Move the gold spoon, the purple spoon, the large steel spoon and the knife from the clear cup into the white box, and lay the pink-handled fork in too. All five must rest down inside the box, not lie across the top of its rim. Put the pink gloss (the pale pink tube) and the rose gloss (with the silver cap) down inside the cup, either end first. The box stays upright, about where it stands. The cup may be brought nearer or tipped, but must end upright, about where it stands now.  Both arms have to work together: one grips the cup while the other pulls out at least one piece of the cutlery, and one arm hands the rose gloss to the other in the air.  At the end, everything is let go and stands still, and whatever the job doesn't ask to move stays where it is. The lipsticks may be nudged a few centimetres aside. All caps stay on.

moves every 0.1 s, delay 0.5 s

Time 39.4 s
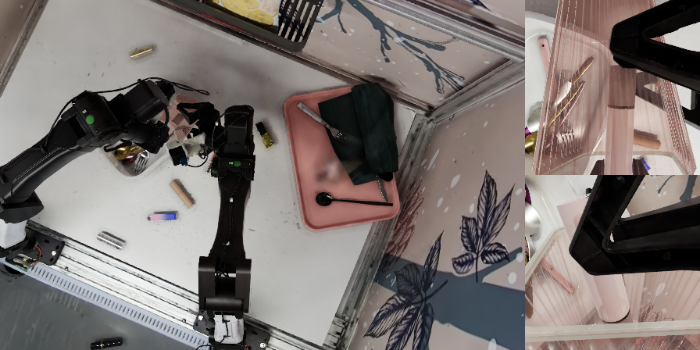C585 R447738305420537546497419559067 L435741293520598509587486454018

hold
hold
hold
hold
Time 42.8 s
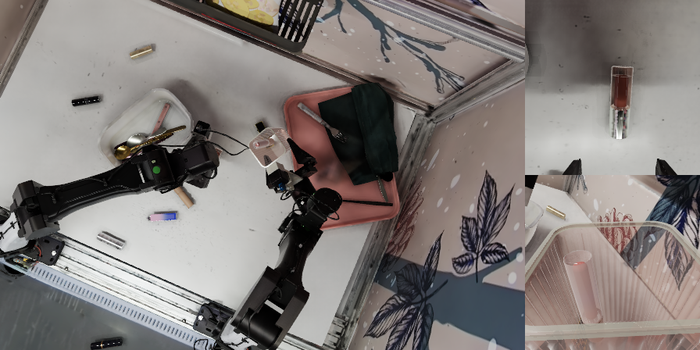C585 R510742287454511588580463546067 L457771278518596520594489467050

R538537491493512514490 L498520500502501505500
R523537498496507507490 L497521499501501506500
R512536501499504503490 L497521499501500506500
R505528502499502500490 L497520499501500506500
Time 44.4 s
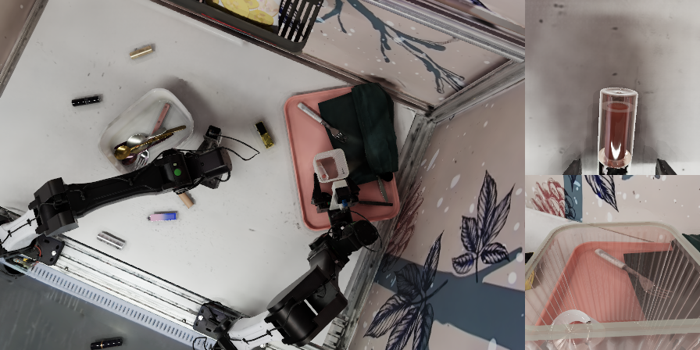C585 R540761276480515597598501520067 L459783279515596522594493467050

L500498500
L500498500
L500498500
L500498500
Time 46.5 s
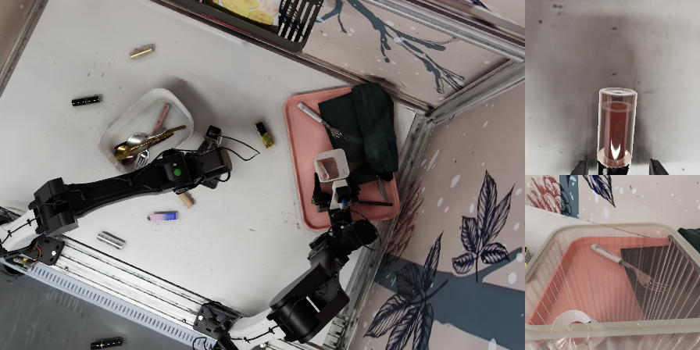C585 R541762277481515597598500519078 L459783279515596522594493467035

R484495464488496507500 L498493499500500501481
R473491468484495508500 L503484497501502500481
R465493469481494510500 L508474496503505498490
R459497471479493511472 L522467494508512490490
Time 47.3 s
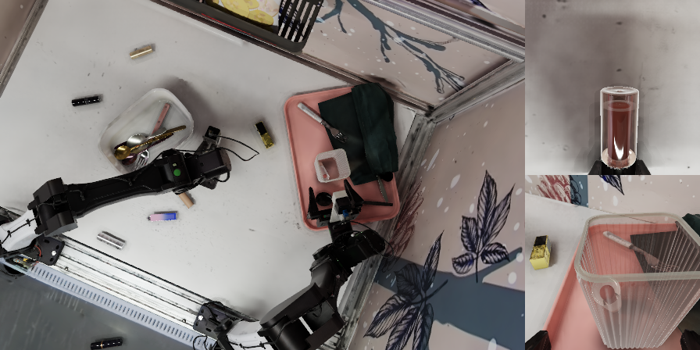C585 R537758267476526594597506524088 L458782278514597521594494466020

R459491488477489505500 L535473498523532474490
R459491488477489504500 L532471497523532474490
R460491487477490504500 L531468494522533473490
R460490486477490504500 L530466492521533472490
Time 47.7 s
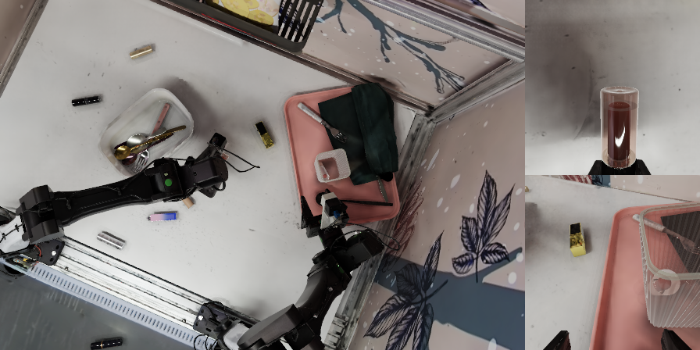C585 R528756263467540585594517529061 L464775275532591526582486445020

R461488485477490504500 L529465491521534472490
R461486485477489504500 L529465488520534473490
R461486483477489504500 L527465490520534473490
R459487480476487504500 L525466490520533473490
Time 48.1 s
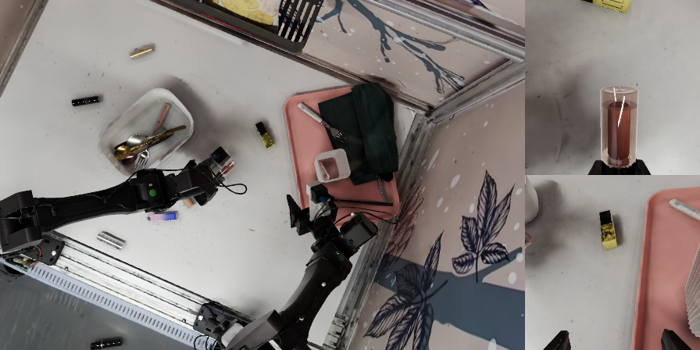C585 R518752265457553572590523537061 L467773274555579528559487420020

R458489477474486505500 L523467488520534473490
R458489475473484506500 L521470487518531475490
R459489472471483506500 L520473487516529477490
R462493475474485505500 L515483491511522483490
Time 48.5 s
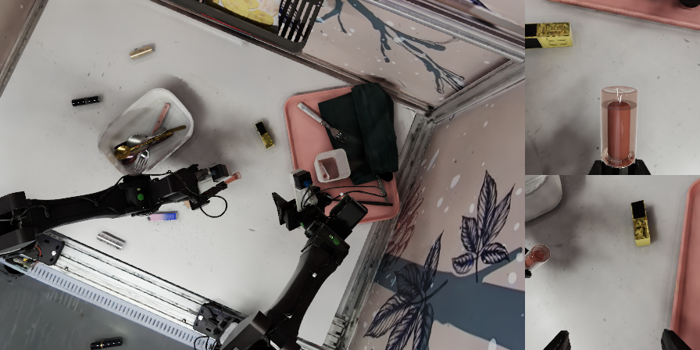C585 R508746267449564558586529543061 L472770271575564518529493405020

R465495478477487504500 L511494494507516488490
R470505486484492503500 L507505498503508494490
R475513494489495502500 L505511501500503497490
R479520498493499501500 L504512502
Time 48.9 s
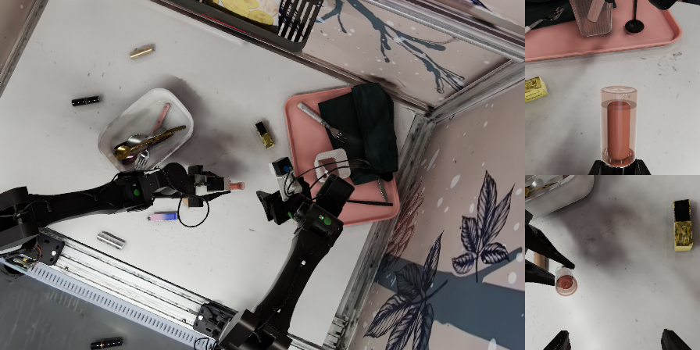C585 R499741268443571541579535550061 L477765269587549505504503400020

R481524500495501501500 L504512502
R484523495494501502500 L504512503499501499490
R487516491494500502500 L504512503
R492509490494500502500 L504511503
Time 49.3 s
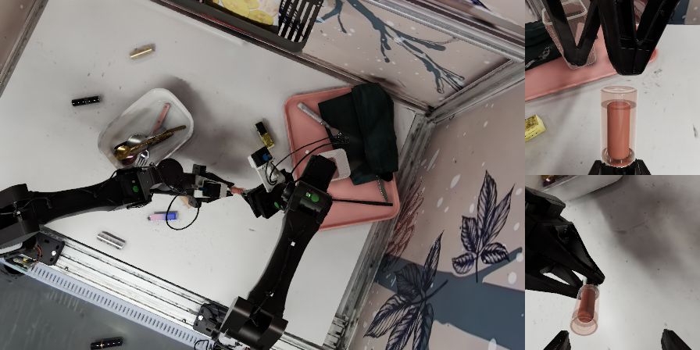C585 R489739269438575523572542555061 L480760267591541496491511401020

R494506489494501502500 L503511503
R494505489494501502500 L503509502
R494505488494500502500 L503501501
R494504488494500502500 L504495499
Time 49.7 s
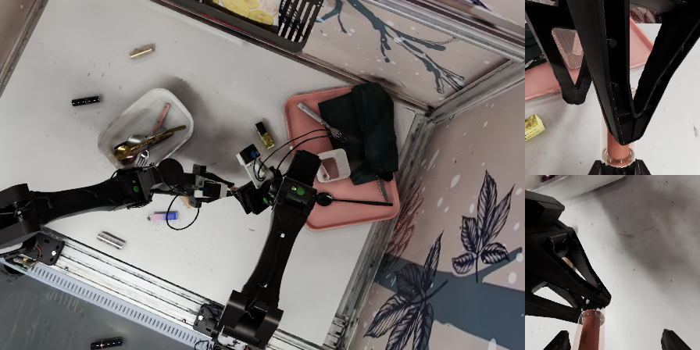C585 R484745271438576522571542556061 L480761267591541496491511401020

R494503487494500502500 L503493499
R495502488494500502500 L502495500
R496501490495500502500 L501497500
R498499494497500501500 L501498500
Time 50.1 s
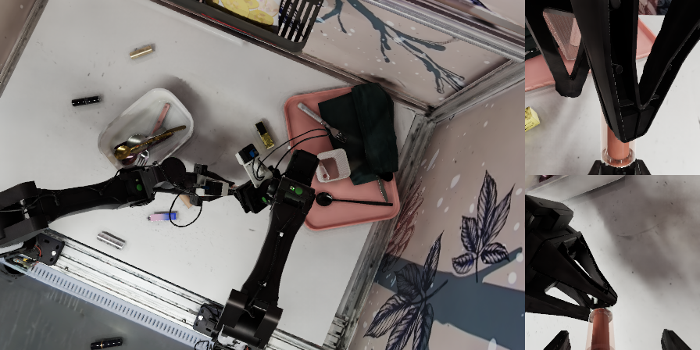C585 R484746271438576522572542556061 L480765268591542496491509401020

R499499496
R499499498
hold
hold
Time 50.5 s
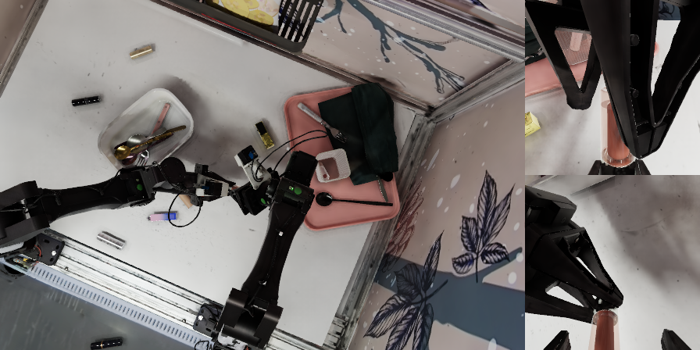C585 R483747269437575520571545554061 L480764268591540495490510401020

hold
hold
hold
hold
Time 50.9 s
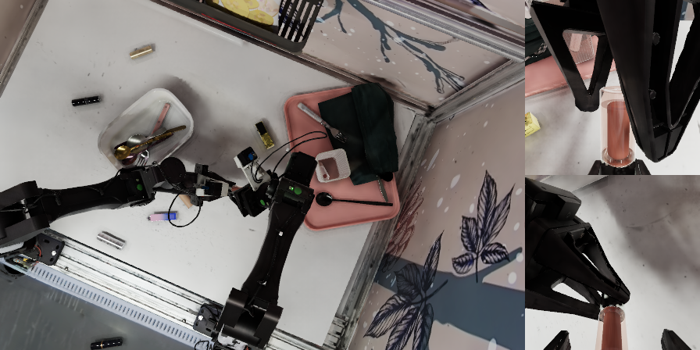C585 R482747268437575518571547553061 L480764268591540495490510401020

R501499500501500500460
R501499500501500500460
R500498500501500500460
R501498501501500499478
R502498502501500499480
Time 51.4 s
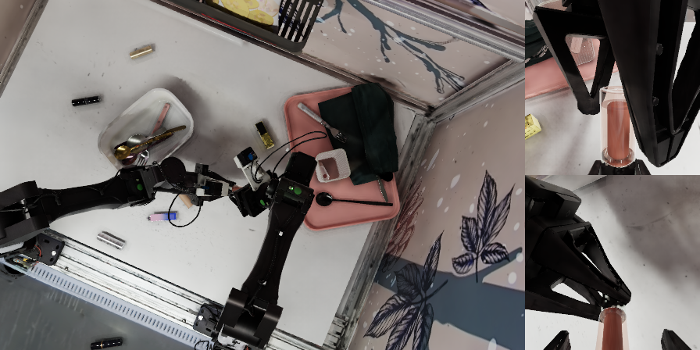C585 R482747268437575518571547553061 L481763268592540495490510401020

R501497501501500499480
R501497501501500499480 L500500500500499500531
R501498501 L500500500500499500531
R503495499 L496498500500500500526
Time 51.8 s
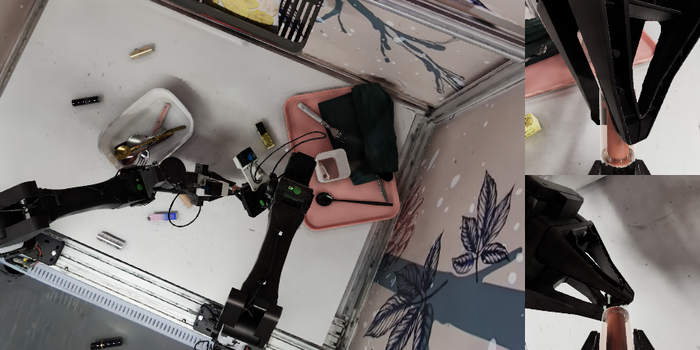C585 R482747268436575517570548553021 L481764268592540495490510401020

R505491497500500500490 L491496501
R517486498499501496490 L480492500
R528481498498502492490 L469488501
R547478505498506484490 L456483503500501499500
R560481509496509478490 L449479505501502497500
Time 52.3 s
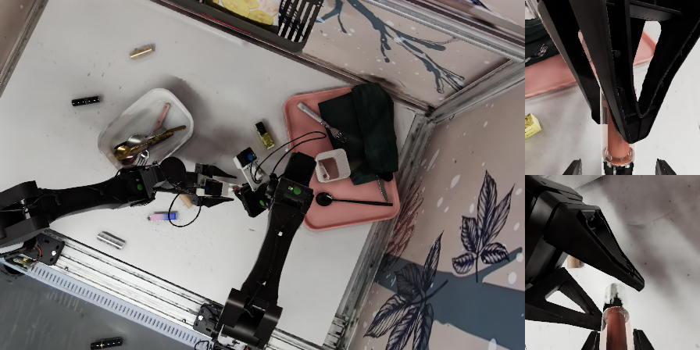C585 R482747267437576517571547553021 L481764268592540495490510401050

R567483510494512475490 L446484504502503497500
R569487511492514474490 L446490503502504497500
R569489507490516475490 L458495500502504498500
R569487504490517476490 L467498499501503499500
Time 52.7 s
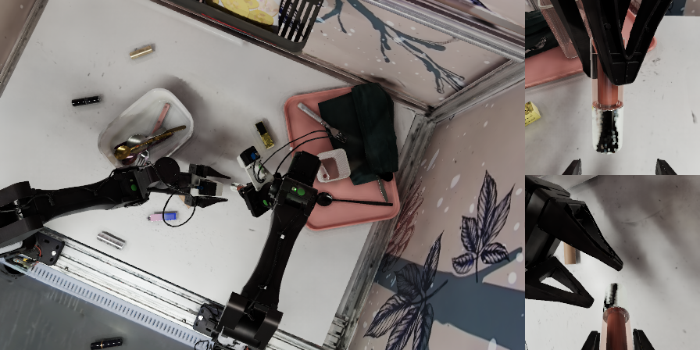C585 R489741269444580520575540552021 L473763268591542496491508401050

R571489505493518475490 L482498497
R573492507495519475490 L489499497501502499500
R569507510496518477490 L493499497
R566518516498516479490 L493500498
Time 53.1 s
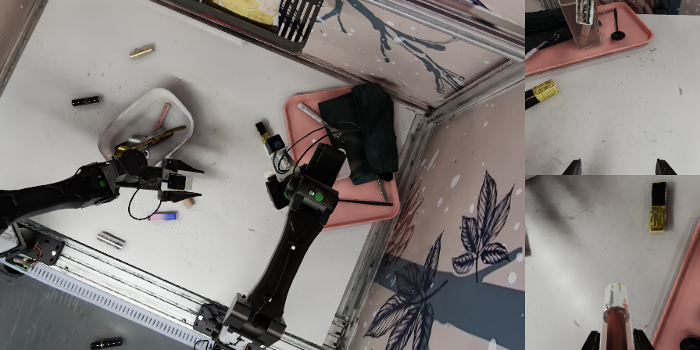C585 R508731275471592527589516542021 L457759271591541496492508401050

R550535516496512487490 L493500498
R539543519497508492490 L494500498
R526549518496505498490 L494500497
R517553515495503502490 L494500497
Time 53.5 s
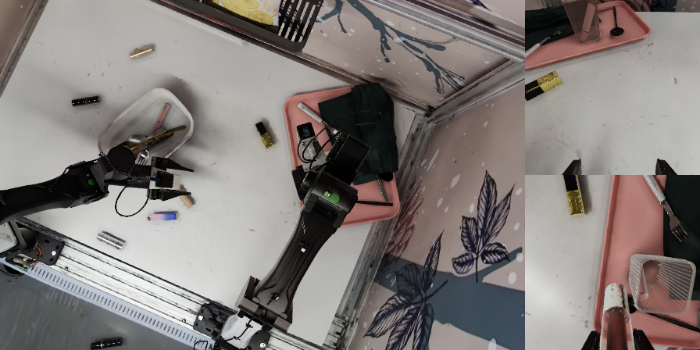C585 R525724278496596529596495529021 L454759272591540496491509401050

R513555512493502503490 L495499498
R511556510493501504490 L497498499
R510551508493501504490 L499498500
R510545507494501503490
